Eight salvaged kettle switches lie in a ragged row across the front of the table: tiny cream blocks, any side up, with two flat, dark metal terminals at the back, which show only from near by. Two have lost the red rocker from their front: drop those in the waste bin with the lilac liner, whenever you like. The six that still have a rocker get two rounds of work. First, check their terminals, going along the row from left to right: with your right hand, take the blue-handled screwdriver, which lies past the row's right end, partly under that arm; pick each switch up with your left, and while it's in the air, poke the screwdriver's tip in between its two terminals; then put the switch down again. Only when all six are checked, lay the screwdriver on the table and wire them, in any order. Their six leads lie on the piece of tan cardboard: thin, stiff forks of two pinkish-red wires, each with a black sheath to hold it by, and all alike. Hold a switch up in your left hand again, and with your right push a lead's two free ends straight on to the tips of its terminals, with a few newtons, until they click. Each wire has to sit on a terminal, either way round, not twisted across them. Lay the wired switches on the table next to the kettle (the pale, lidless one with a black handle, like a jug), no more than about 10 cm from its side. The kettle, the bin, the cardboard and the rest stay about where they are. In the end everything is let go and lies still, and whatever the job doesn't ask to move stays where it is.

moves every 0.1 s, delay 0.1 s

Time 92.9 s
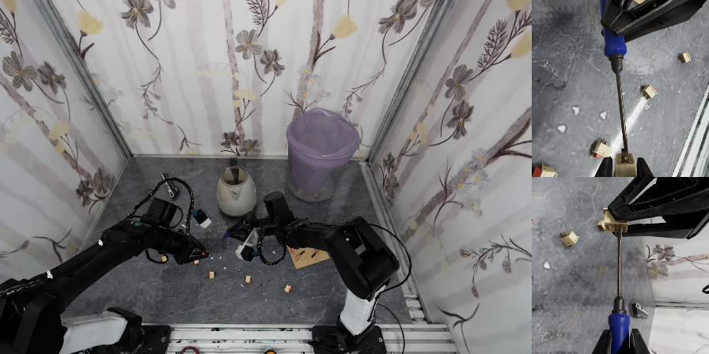C549 R475687351407537503465411529014 L459689335569572506554453430015

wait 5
R504499505
R508498509
R516493509496504500490 L490502495503501503490
R523488506493507499490 L479505490505502505490
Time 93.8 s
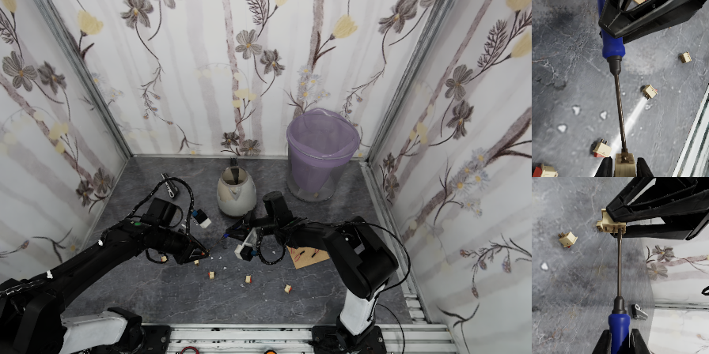C549 R476687352407537504465411530014 L458688335568573506554455429015

R522480492480519499490 L463513486512511516490
R518472477469529499490 L450523484518518525490
R515471469460538502490 L446536481519526533490
R512475471455543505490 L444544481517532537490
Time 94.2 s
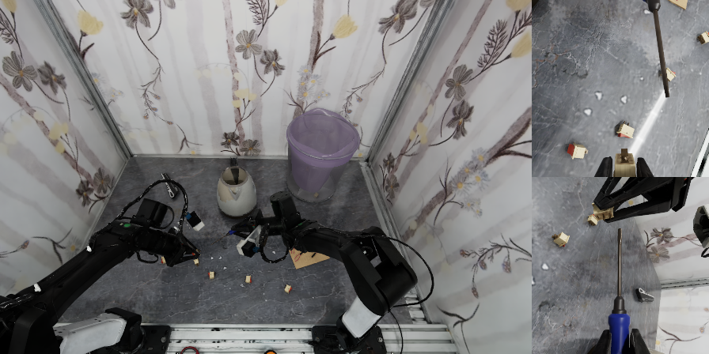C549 R479677346409538514474418552014 L448690334557581513552477418014

R514483476451546510490 L456548483511525528490
R516488480449547515490 L468549486505516518490
R517488482448546521490 L480547489501509510490
R516484484449546526490 L490541495501505505490
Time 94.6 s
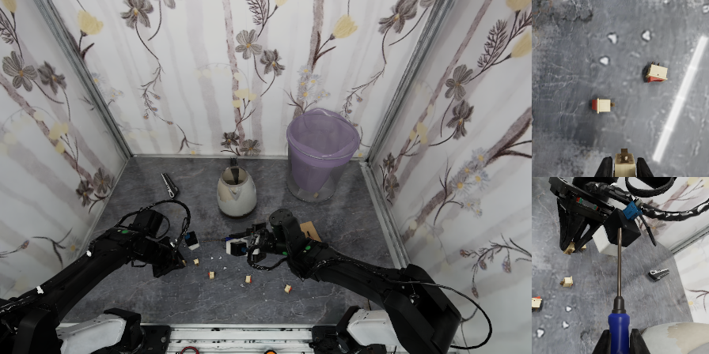C549 R480669333413537533514455588014 L438704330540591509537493407014

R516481485450543532490 L495533499502503503490
R517480486451541536490 L496529500502502502490
R518480487451538540490 L497525499
R516475489452536544490 L497523498
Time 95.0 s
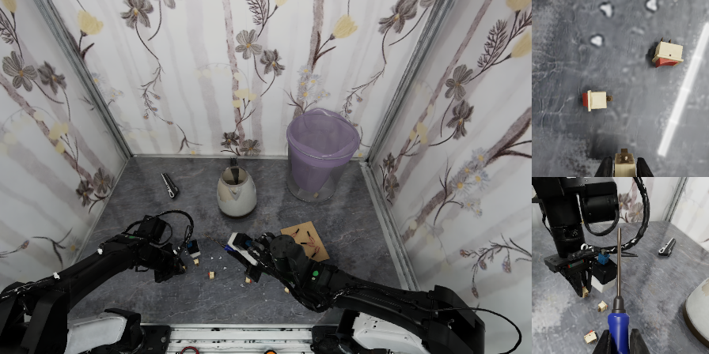C549 R481663322416531544549508587014 L438711330539592510535495407014

R515479499466528535490 L497517496
R514485509480521524490 L497513495
R513491514491515514490 L497510494
R511493511497510508490 L496509492
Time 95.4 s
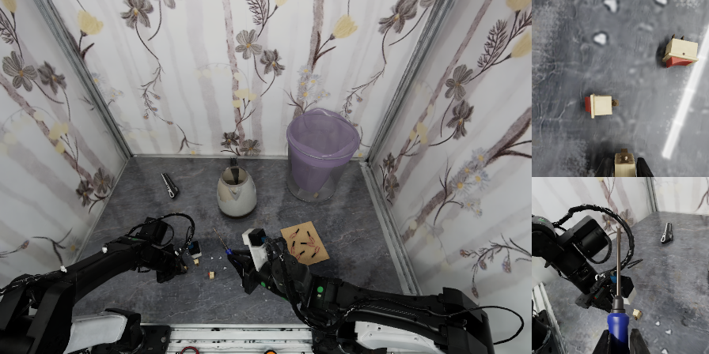C549 R482660321418526552558537573014 L438712332539591512535497406015

R509494509500507506490 L496510491
R508494507501505505490 L496510490
R506494505502503504490 L496508491
R504494503502502502490 L497505495
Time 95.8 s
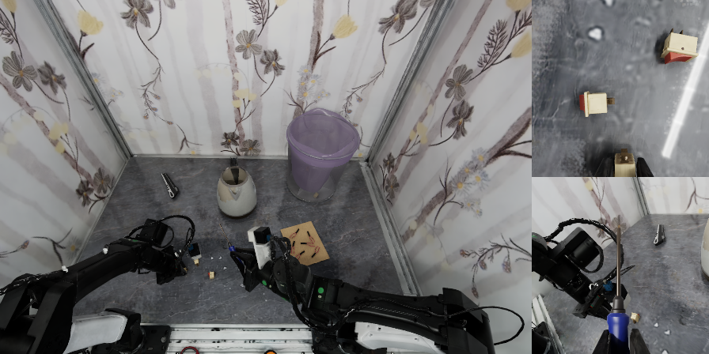C549 R483659322420523555559541570014 L437714330538592510535495406014

R502496503 L499502499
R501499502
hold
hold
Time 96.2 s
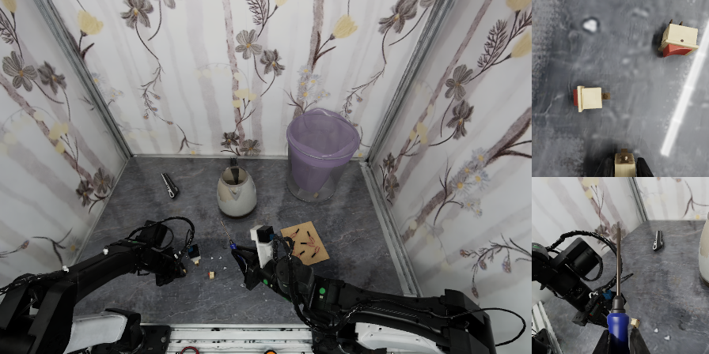C549 R484658322420521556560541569014 L437714329538592510535495406015

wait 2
R501494491488504513490 L500500499500500500519
R501487482475509528490 L500500499500500500519
R503480475464512541490 L499487499500500500515
R504476475458514548490 L497474499
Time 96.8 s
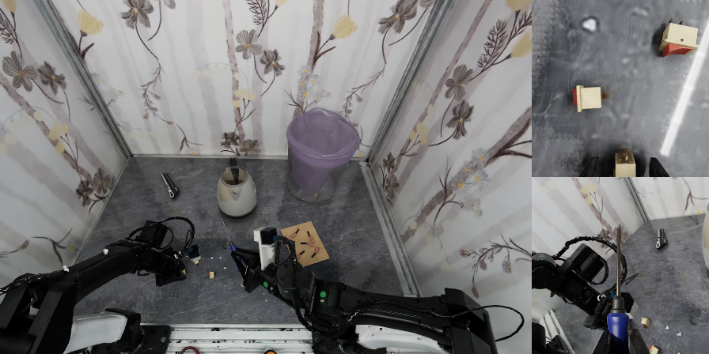C549 R483655317419516557554561559014 L437714329538592509535495406032

R507477482459514547490 L499465500504513507500
R508480487461513544490 L502461503508526514500
R508488495472510531490 L505468503511540522500
R507494500483507519490 L506477499511548527500
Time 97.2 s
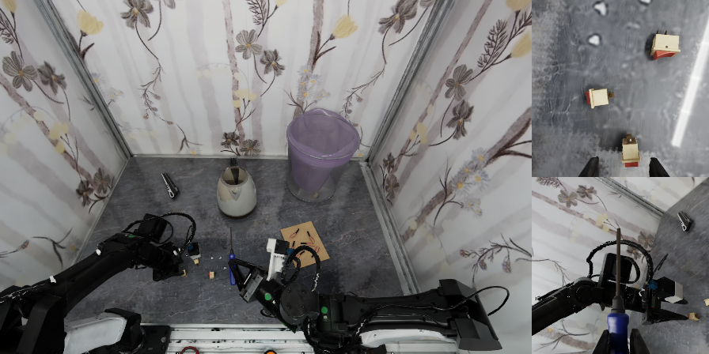C549 R484648311421505562526593526014 L439704331531595510516505401032

R505499502491504509490 L504484500511551530500
R502502499495502504490 L504488504511552531500
R500503497497500502490 L504489507512553531500
R499503497 L506489510513553531500
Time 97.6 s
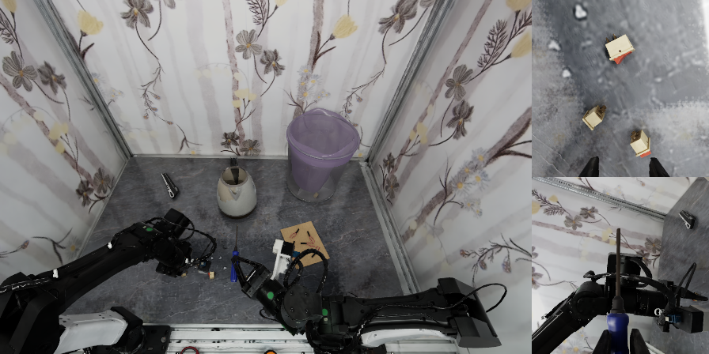C549 R485647312424502565518597518014 L444702330509599510460513409032

R499504497 L507490512514553531500
R499503498 L508491514514553532500
R499503498 L506499514512542526500
R499502499 L506505515509531521500
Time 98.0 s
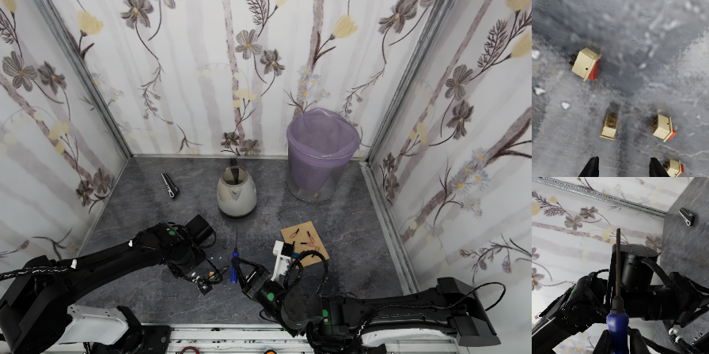C549 R485647312424502565518597517014 L448702331489597521417503444032

L503503513507518512500
L502499510505510507500
L501495506504505503500
L500495503503503502500
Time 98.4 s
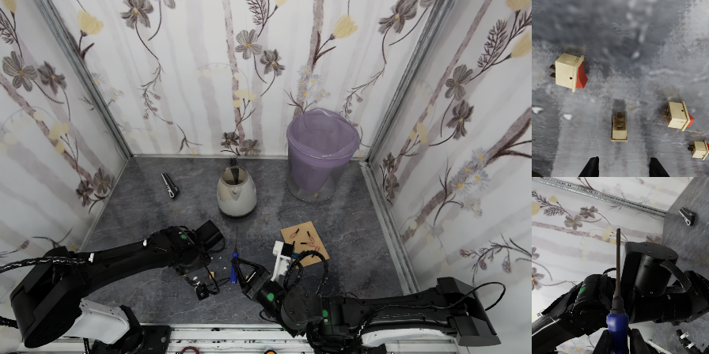C549 R485647312424502565518597517014 L449704334484595527410497456032

L500496502502502502500
L500496501
L500496501
L500497500
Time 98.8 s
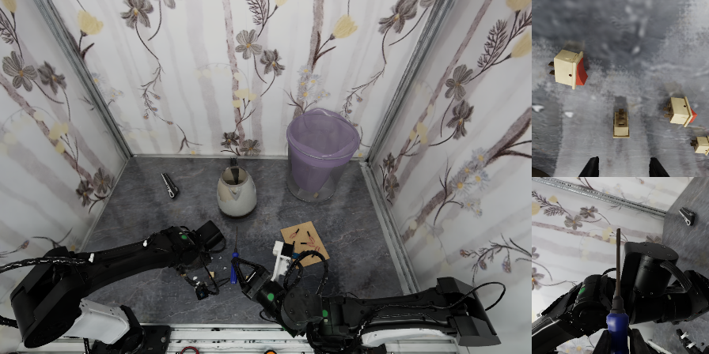C549 R485647312424502565518597517014 L449704334484595528409497458032

L500497500
L500497500
L500497500
L501497501
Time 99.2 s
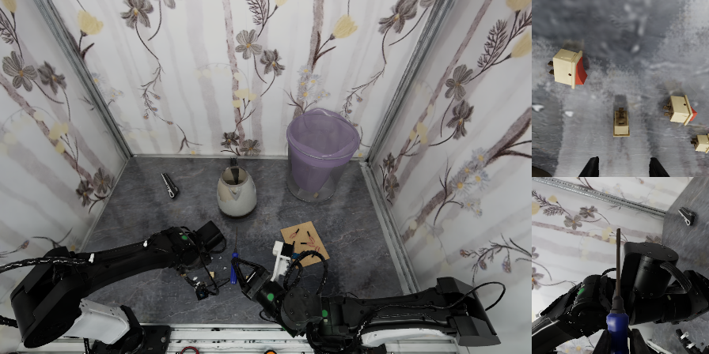C549 R485647312424503565518597517014 L449704334483594529409496458032

L501497501
L501498502
hold
hold
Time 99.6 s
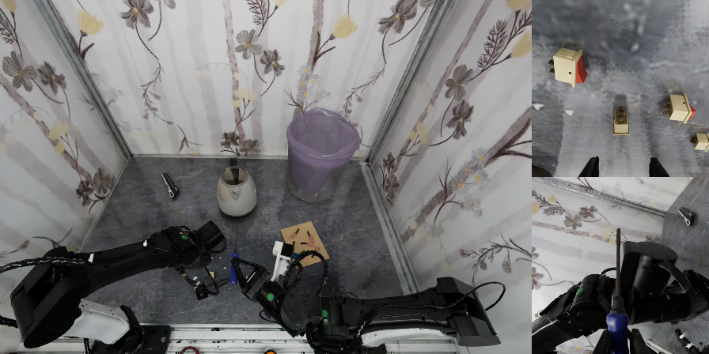C549 R485647312424503565518597517014 L449703334483594529409497458032

hold
L499509504
L498517506
L498519505
L495525504
L493527501
L493526501
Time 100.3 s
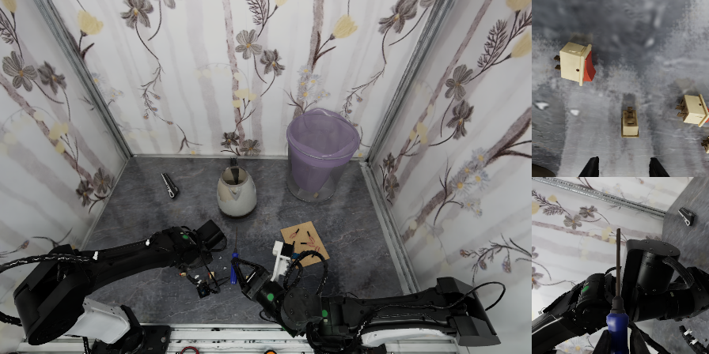C549 R485647312424503565518597517014 L449707336484594530409498459032

L494524501
L494522500
L494519499
L493519498
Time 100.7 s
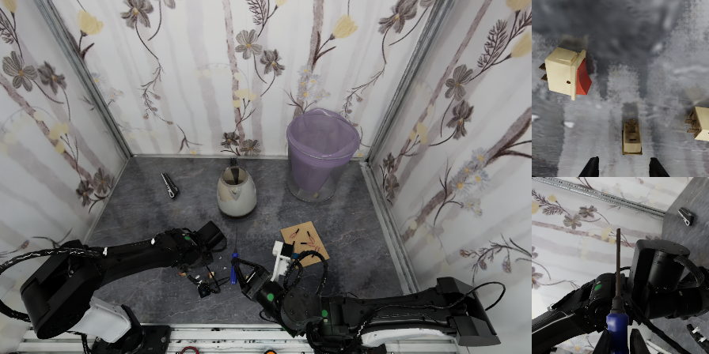C549 R485647312424503565518597517014 L449710338485594531409499459032

L493519498
L492521498497500502500
L493519497497500502500
L493516496497500502500
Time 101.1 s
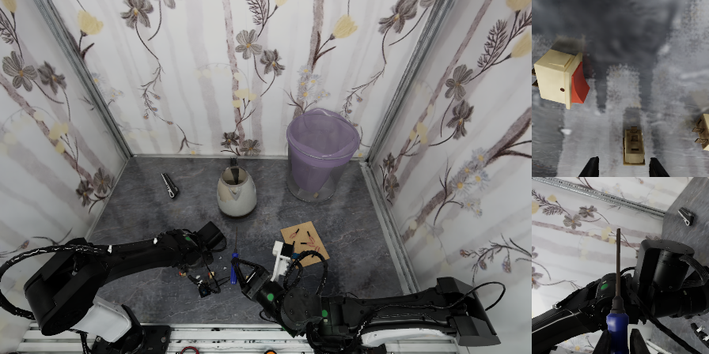C549 R485647312424503565518597517014 L449712338485594531409499459032

L494514495
L493513494497500502500
L493513494497500502500
L492513494497500502500
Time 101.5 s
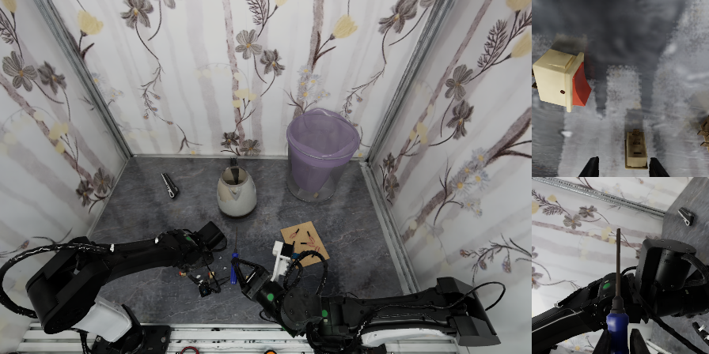C549 R485647312424503565518597517014 L449713339485594531409499459032

L493511495497500502468
L497506497499500500468
L500502499500500499487
L500502499500500499487
